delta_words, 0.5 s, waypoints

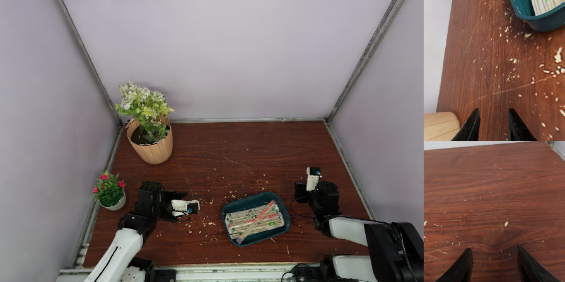R 372 839 437, 1 54 84, 100 3 -4, 47. L -108 778 346, 55 62 56, 8 63 -77, 31. Camera 896, -1 78 62, 100 1 0

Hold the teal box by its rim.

R left 46 up 52 near 26 tipnear 20 cw 15 tipleft 8 close 19 L right 40 up 5 near 30 cw 21 tipleft 15 close 1
